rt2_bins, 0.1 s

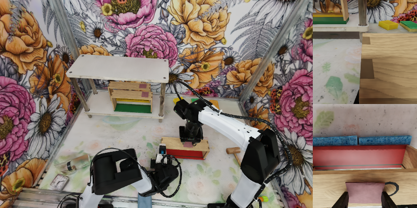R 267 -134 130, -1 -5 -100, -6 -100 5, 43. L 264 -6 53, 98 -6 -20, -6 -100 -1, 7. Camera -113 50 790, 69 -3 -72, -1 -100 4

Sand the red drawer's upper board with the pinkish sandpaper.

0 131 144 129 142 125 129 168 128 128 128 128 128 128 255
